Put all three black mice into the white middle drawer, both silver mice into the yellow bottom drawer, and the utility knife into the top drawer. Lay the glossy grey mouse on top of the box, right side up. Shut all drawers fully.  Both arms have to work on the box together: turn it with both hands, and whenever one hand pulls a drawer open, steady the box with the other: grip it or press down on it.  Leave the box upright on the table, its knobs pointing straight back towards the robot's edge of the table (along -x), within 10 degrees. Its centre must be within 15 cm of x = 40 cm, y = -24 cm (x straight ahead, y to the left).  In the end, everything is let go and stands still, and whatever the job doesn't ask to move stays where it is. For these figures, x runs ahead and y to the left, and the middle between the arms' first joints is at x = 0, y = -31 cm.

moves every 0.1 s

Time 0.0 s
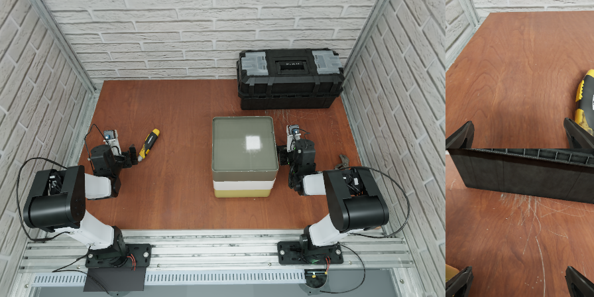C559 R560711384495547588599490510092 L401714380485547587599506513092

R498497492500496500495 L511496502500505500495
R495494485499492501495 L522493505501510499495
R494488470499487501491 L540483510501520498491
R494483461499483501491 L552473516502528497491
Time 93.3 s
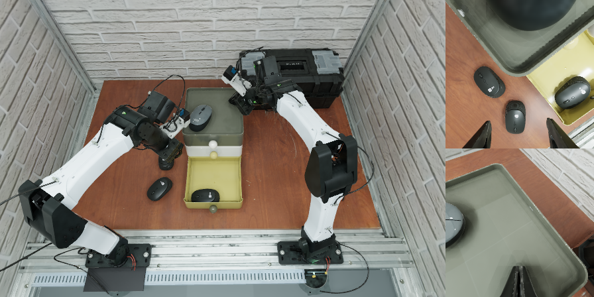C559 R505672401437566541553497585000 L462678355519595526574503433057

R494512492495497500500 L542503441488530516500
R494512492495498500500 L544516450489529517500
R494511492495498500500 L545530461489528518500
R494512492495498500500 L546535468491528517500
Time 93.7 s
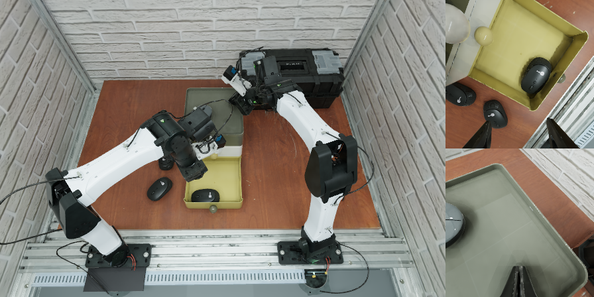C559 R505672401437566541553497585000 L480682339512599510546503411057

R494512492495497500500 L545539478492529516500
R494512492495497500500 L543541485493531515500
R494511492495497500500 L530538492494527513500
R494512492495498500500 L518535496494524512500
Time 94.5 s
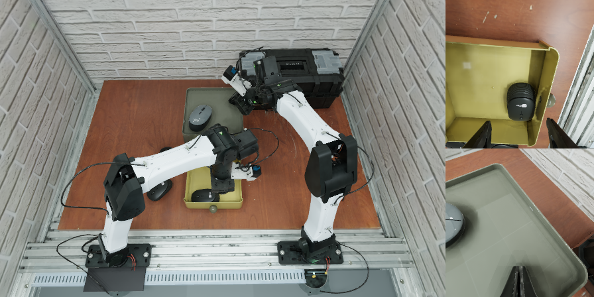C559 R505672401437566541553497585000 L498698335499600499509499400057

R494512492495497500500 L493503498499501504500
R494512492495498500500 L493503498499501504500
R494512492495498500500 L494503498499501503500
R494512492494498500500 L496503498
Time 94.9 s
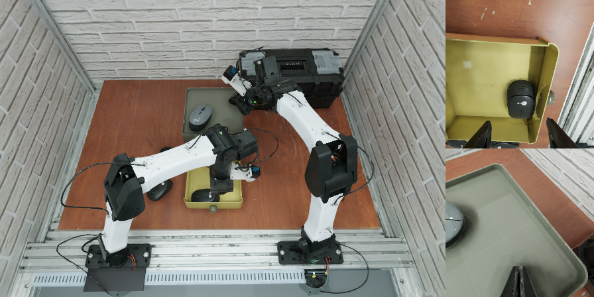C559 R505672401437566541553497585000 L497698335497600499507499400057

R494511492495497500500 L497503499
R494511492495497500500 L498503499
R494512492495497500500 L499503499
R494512492495498500500 L499502499
R494512492495498500500 L499502499
R494512492495498500500
R494512492495497500500
R494511492495497500500
R494512492495497500500
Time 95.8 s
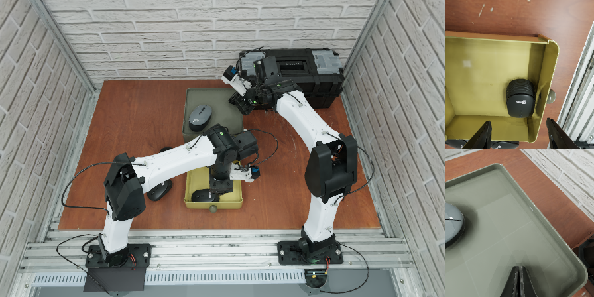C559 R505672401437566541553497585000 L497698335496600499507499400057

R494512492495498500500
R494512492495498500500
R494512492495498500500
R494512492495497500500
R494511492495497500500 L499510501
R494511492495498500500 L498519502
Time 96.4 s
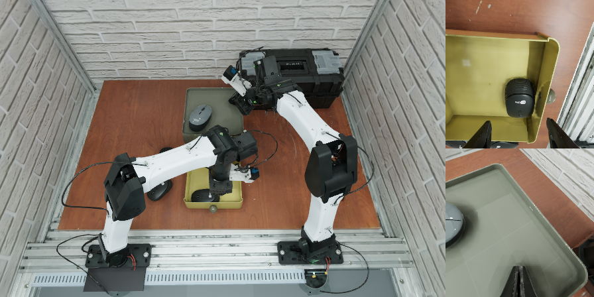C559 R505672401437566541553497585000 L496700334494600498507498400057

R494512492495498500500 L498527503
R494512492495498500500 L502527506501500497500
R494512492495497500500 L504525508501500495500
R494512492495497500500 L504524510502500495500
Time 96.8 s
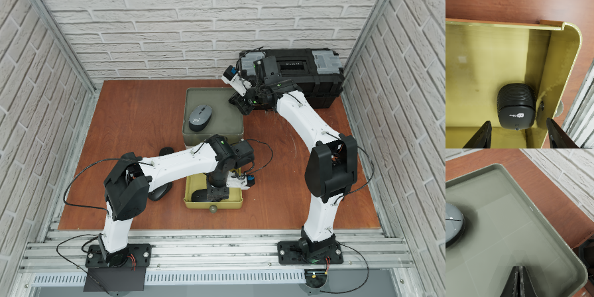C559 R505672401437566541553497585000 L493710333491600496507497400057

R494512492495497500500 L504521509502500495500
R494511492495498500500 L503519507502501495500
R494511492495498500500 L504516505502501495500
R494512492495498500500 L503514503501500496500
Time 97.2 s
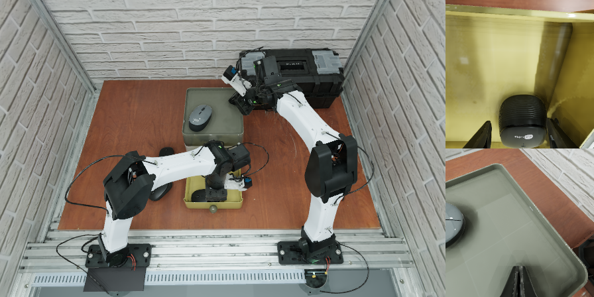C559 R505672401437566541553497585000 L492717335493600498507498400057

R494512492495497500500 L503511501500500496500
R494511492495497500500 L502509499500500497500
R494512492495497500500 L502506497499500497500
R494511492495498500500 L501504496
